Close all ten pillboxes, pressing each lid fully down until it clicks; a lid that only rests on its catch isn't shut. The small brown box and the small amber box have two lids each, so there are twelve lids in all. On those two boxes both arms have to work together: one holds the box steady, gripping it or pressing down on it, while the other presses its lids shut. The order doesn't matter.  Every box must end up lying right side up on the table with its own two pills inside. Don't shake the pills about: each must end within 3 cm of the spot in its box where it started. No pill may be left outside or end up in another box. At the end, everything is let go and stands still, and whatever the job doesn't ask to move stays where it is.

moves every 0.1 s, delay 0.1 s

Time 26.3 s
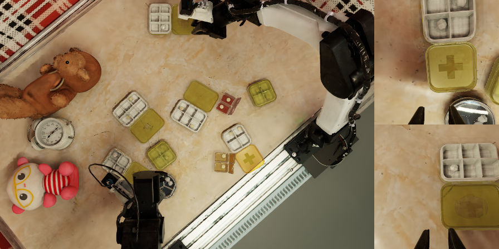C584 R505697343438578501500499600022 L463699226471594520559501581024

L491499497507493507500
L492499499505494506500
L493499500504496505500
L494499500503497504500
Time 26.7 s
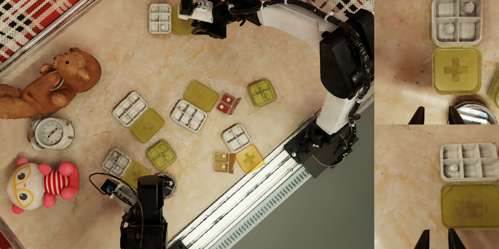C584 R505697343438578501500499600022 L463699225466591522555500584024

L494499499503497504500
L494500499502497504500
L495499499502498503500
L497499500502499502500
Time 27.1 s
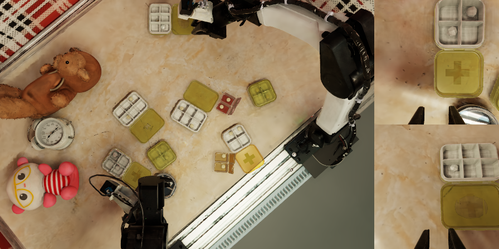C584 R505697343438578501500499600022 L462699225464590523553500585024

hold
hold
hold
hold
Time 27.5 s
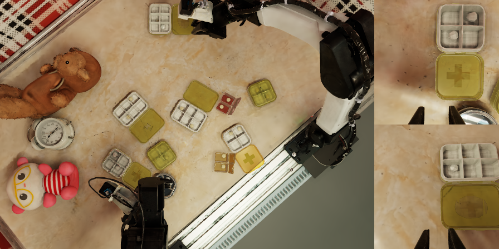C584 R505697343438578501500499600022 L461698225462589524552499585024

hold
R493508502500499507500 L494511504503500506500
R486515505500499514500 L487521508507501511500
R481523505500499521500 L484526512511501516500
R480531503499498525500 L484523520516501519500
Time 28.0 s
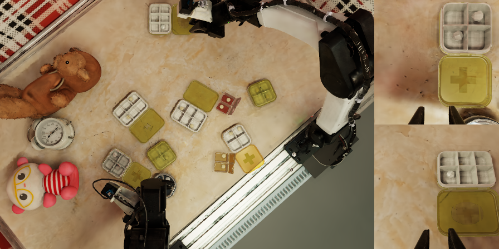C584 R503697345433574503499496600022 L459704224457587525552501585024

R482528502499498522500 L487514525517502517500
R483518503501498520500 L489508526516501513500
R488509501501499514500 L492503519511500508500
R494508498499499508500 L496505509504501504500
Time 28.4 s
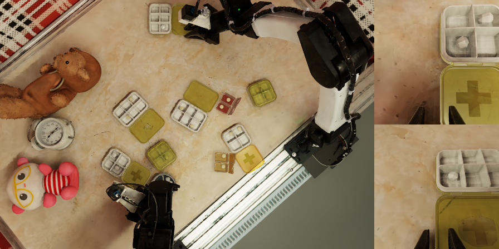C584 R500707345421562502500497600022 L456711227445576535553499585024

R499509496497499504495 L499506503500501502495
R501511495496499502495 L500506500498502501495
R502511494496499501492 L500505498497502500492
R502511494496499501492 L500506497496502500492
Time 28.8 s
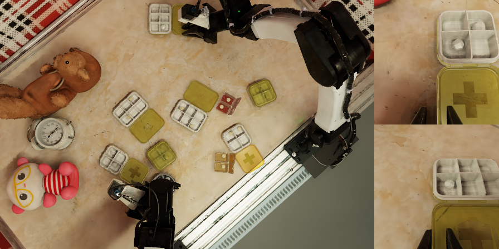C584 R499707346419558503500495600016 L455711229443573539553497585018

R502511494496499501494 L501506496496502500493
R502511494496499501495 L501506496496502500494
R503510494497499500495 L501505495496501500495
R503507496498500500495 L500505495496501500495
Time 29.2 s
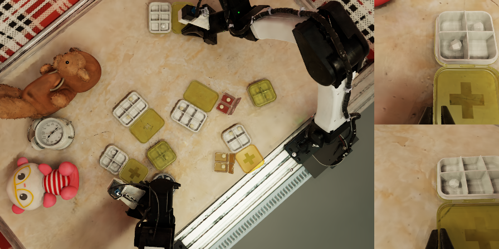C584 R499708345418557502499496600004 L455710229443572539554497584007

R503508497 L501505495497501499495
R503508497498500498500 L501505496
R503508497497500497500 L502505497
R503508497498500497506 L502505497
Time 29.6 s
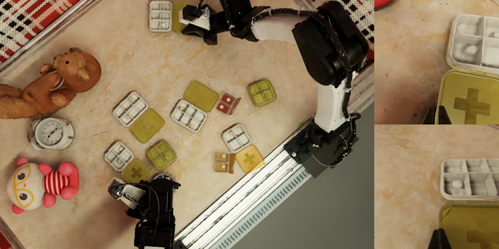C584 R499708345417555501499496600002 L455710229443572539554498584003

R505504495496500495500 L503500492495501498506
R508500493495500493500 L504495488493501497500
R511500491495499488500 L506494486491499493500
R515502489495498484500 L508494489490498489500
R519500487496496478500 L510492494491493485500
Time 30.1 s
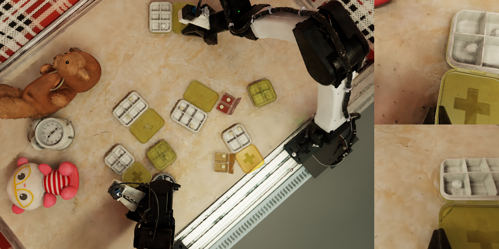C584 R499708345419558499498498600002 L456710226444576534555503583003

R522497487497494474500 L511490496491489481500
R524493489499491472500 L512489499492485480500
R526491490501488472500 L513489501493482479500
R524489491503486474500 L514488504494480480500
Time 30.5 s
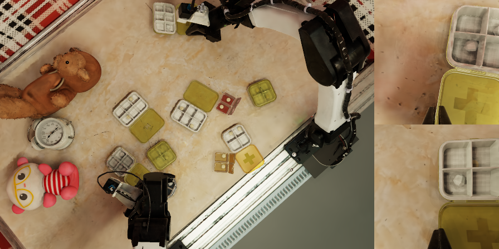C584 R502706344432573493493503600002 L458708226455587521548504588003

R521488493504484476500 L514488506495478480500
R519488495505482477500 L514488507497477481500
R518487497506481478500 L513487508498477482500
R518486497507480479500 L512487510499476482500
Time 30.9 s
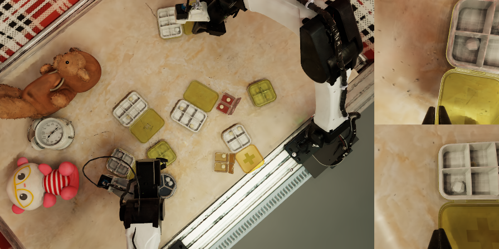C584 R505704345451586487481504598002 L461706228468595507531504595003

R517484498508480481500 L511487512500476482500
R516484499509480482500 L510487513501475482500
R515483500509480482500 L510487513501476483500
R514483501510480482500 L510487514502476483500
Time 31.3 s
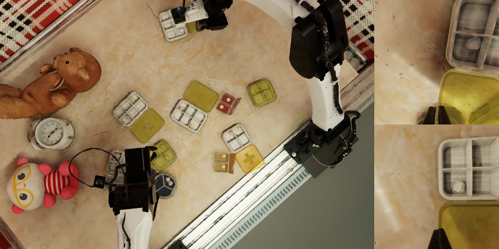C584 R508702346470594485466503594002 L463705230484599499511503599003

R514483502511479482500 L509487515503476483500
R514483502512480483500 L507487515504475482500
R513483502512480483500 L506487516504475482500
R512483503513480483500 L505487517505476483500
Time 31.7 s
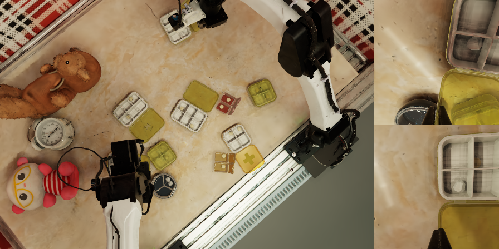C584 R509700346487599490451502587002 L465704233500600498489502599003

R510483505515481484500 L505487517506476483500
R509483504516481484500 L504486517508477483500
R508482505517482484500 L502485518509477482500
R506480506518483484500 L500485520511478482500
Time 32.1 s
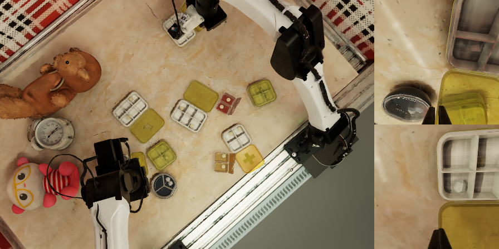C584 R510699346503600500438502578002 L465703235515599502468503595003

R504480507519484484500 L500484522512478482500
R505480506520486484500 L499484521514480482500
R505480505521488484500 L500485518515481482500
R505480503522490483500 L500484515517483481500
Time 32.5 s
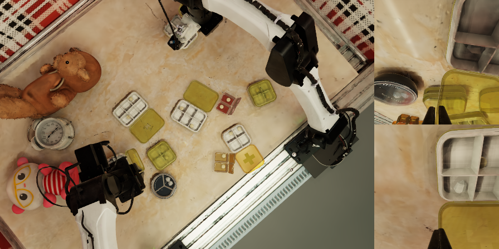C584 R510698344517597516428501569002 L464702237530594514450503586003

R504477502524492484500 L499481514519484482500
R499476502524495486500 L498480512520488481500
R498479499523497487500 L498480510522491481500
R497482499519498490500 L497483508522495481500
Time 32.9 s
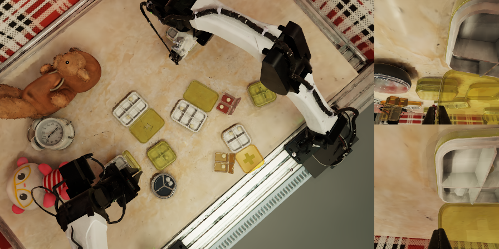C584 R509699341530589534423503563002 L463702237542585531437503578003

R497488499515498491500 L496486505522498483500
R500493500510499493500 L495490504518499486500
R502494501506499495500 L495495504514499489500
R502489503505499498517 L496498504509499493500
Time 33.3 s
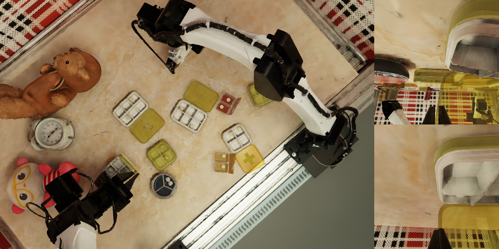C584 R507700339536583543422502562002 L462702236553571545433503574003

R502489503503499498517 L497500503505499497500
R502489503503499498511 L497499503503499499516
R501489503503499499500 L497499503502499499516
R501488503504499499500 L497498503501498499511
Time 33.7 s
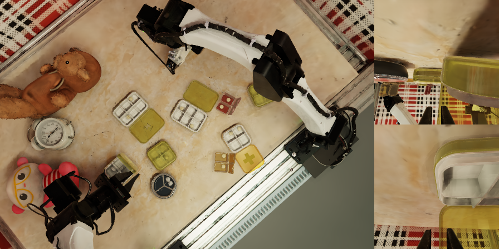C584 R507701339537582543422502562018 L462703236556567548433503574013

R501486503504498499500 L497496504
R501487503504499499500 L496495504
R500488502503499500500 L496495504
R491487490500498505500 L491493490499501503500
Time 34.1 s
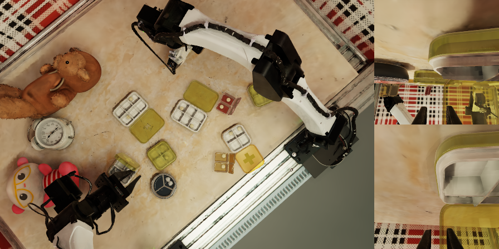C584 R508700340538581544422503562018 L462703236557567548433503574019

R482486480497498510500 L487491477496504506500
R480469480496497515495 L482475480495505512495
R481453485496497519495 L482460488496506518495
R492453506496498521493 L489463499498506520493
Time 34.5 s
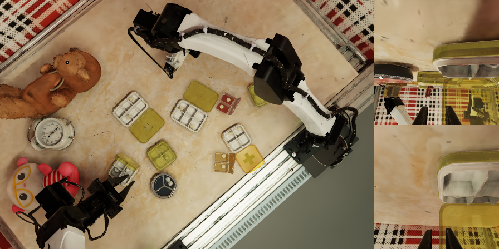C584 R505697336533583545420500560015 L457700232553571546433502574016

R502461523496498521494 L496475503498505520494
R508474534495497519495 L502491504496504516495
R507486532495496515495 L501496505496502513500
R497495518496495511495 L497494509497501519495
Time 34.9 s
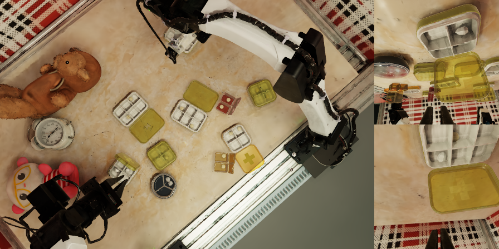C584 R508684343519588543422488561003 L455693234543580542439491579006

R489498504497494509500 L496491513498501525495
R486497496498494507500 L499487516499503527500
R488496496498495506500 L498487515499502525500
R490494497499496506500 L495488513499501520500
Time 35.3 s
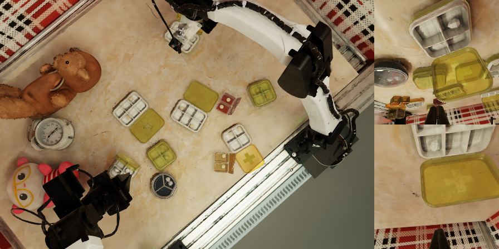C584 R509685346516590541421486560000 L458691237529588537446483583000

R491494498499497506506 L494489512500500517506
R492494499500498505500 L495488511502500514500
R495495499500499504500 L497487511503501513500
R497497499 L498486511503501512500
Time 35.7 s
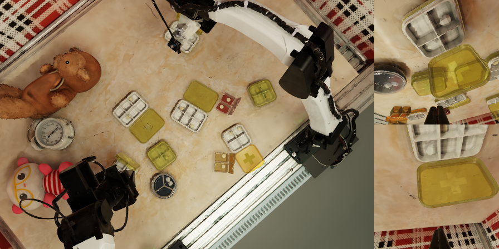C584 R507683346511591541420484558000 L460691238520592533452480585000

L498485512504501512500
L498485512504501511500
L496486510504500509500
L494486509504499507500
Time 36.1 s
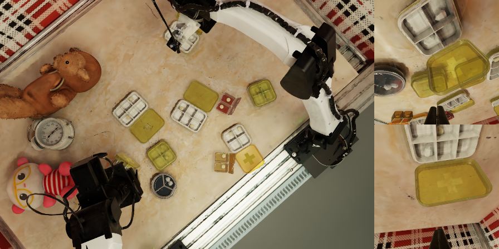C584 R507683346509591541420482558000 L461690240514594531456478587000

L493487508504499506500
L494487507505499505500
L495488507505500505500
L495488507504500505500
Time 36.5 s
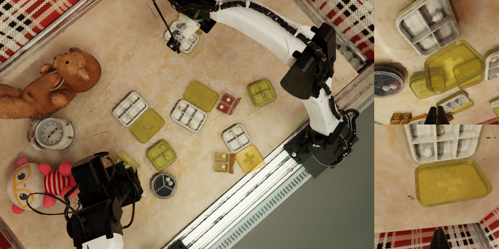C584 R507683346509591541420482558000 L461690240512594532456477587000

L496489507504500504500
L497493505503500503500
L499497502
hold
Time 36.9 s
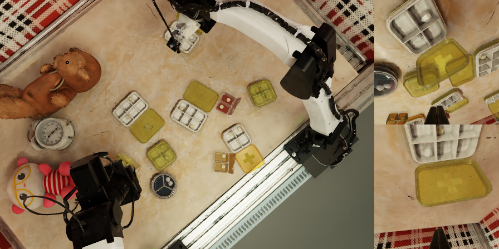C584 R507683346509591541420482558000 L460687242509593535457472586000

hold
hold
hold
R499508507498498503490 L502509511496499503490
R497514514496497505500 L503518523492498508500
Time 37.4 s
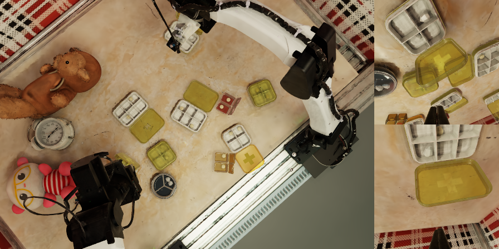C584 R507683345509591540420482558000 L460687242508593535457471586000

R496518520494495508500 L504526534489497511500
R497522529492496511500 L496530525486495515500
R498530532490496512500 L487530510484494518500
R495538520485496513500 L474518490484495519500
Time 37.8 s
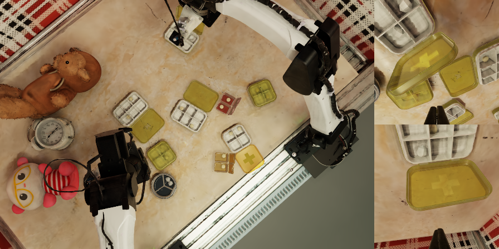C584 R508685351501593536421479557000 L463693251498597525461476589000

R491545507480496514500 L466508476484498518500
R485534493479497512500 L467506470489499512500
R482520485481499511500 L469508470494501507500
R475503479489500508500 L473512468497501503500
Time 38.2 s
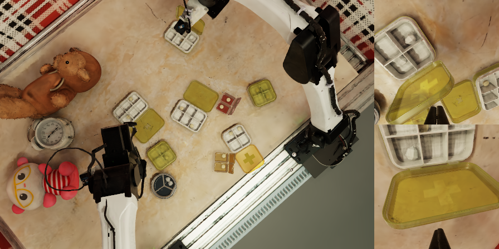C584 R508693355490597521423479561000 L455696248484597516461479590000

R473490474495501505500 L476514469498502502500
R469496471498502503500 L480517475
R468501469500502503500 L483521480499502502500
R473507473500502503500 L488525483
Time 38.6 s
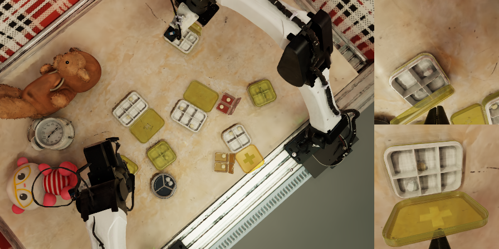C584 R499692347485598516423478560000 L448699239481597515460479589000

R479511477500503502500 L490526484499501500500
R482510485502503503500 L493522489
R482511490503503504500 L497519492499501499500
R486514492503503503500 L502519486495501498500
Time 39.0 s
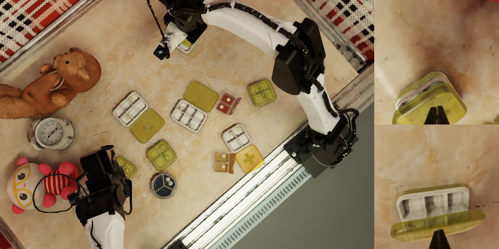C584 R493698337485598513422481559000 L445705236480597515460478589000

R487514494503503503500 L506520480491501496500
R491512497502502503500 L506502482491500497500
R494510499 L505484485492500497500
R496507503501502502500 L504470489494500498500
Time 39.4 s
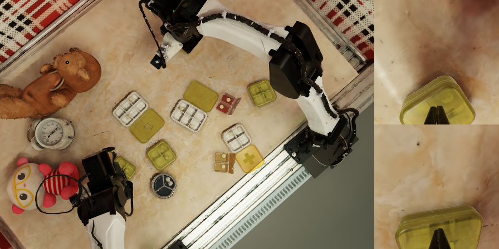C584 R491703334485598514422480559000 L446707234481597512460481590000

R502508501500502499500 L511472498500503503514
R507512497498502497500 L521482501503507507507
R508497498498502497500 L528496496502511508507
R508482499498502497500 L527503492500512509500
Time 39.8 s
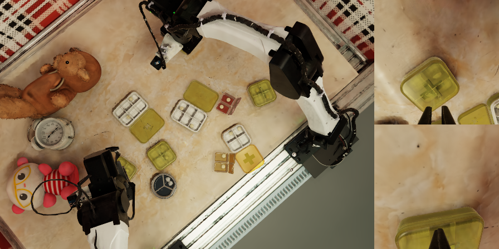C584 R491704334485598514422479559000 L450697236478596517466476591008

R507469500498502498500 L520504491500511510500
R502470498499501501514 L522502492501513512505
R499480493499501504506 L527501493503515513505
R504490484497500504500 L531501493503517514508
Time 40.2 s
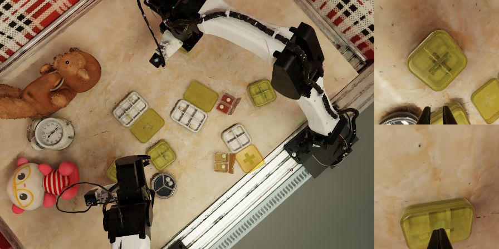C584 R491698333485598514422480559005 L460697235473593524483471594013

R506494478495500503500 L530500494504517515506
R504493475494499504506 L528500495504516516509
R501493476493499505506 L528501495504516516506
R502493476493498505506 L527500495505516516508
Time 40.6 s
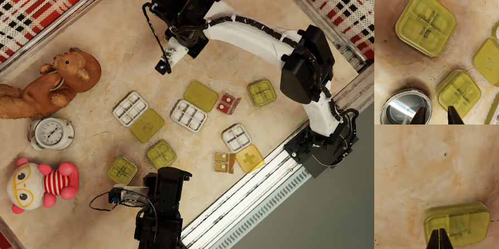C584 R495697327486599509421484559005 L473696234469588536509465593023

R502494477493499505500 L527500495505516516505
R503494477493498505500 L527499496505516516508
R503494476492498505500 L528499497506517516506
R502494478492498505505 L528500497506517517509
